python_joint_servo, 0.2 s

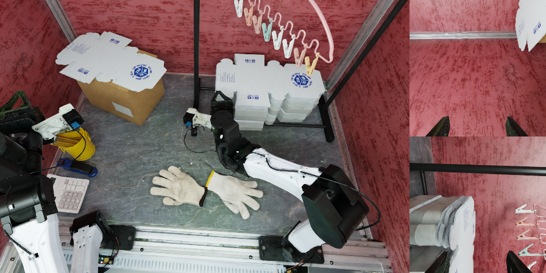R joints 45 92 56 26 37 -82, 403 -45 246, 98 12 -15, 15 4 99, 53. L joints 28 33 53 -20 6 90, 229 403 411, 93 37 1, 0 1 -100, 54. Camera -88 -23 853, 50 2 -86, 6 -100 1
right.servo_j([0.783, 1.610, 0.969, 0.448, 0.647, -1.438])
right.gripper.move(0.053)
left.servo_j([0.493, 0.578, 0.932, -0.345, 0.101, 1.573])
left.gripper.move(0.054)

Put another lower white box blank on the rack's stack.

right.servo_j([0.874, 1.728, 1.072, 0.522, 0.803, -1.415])
right.gripper.move(0.054)
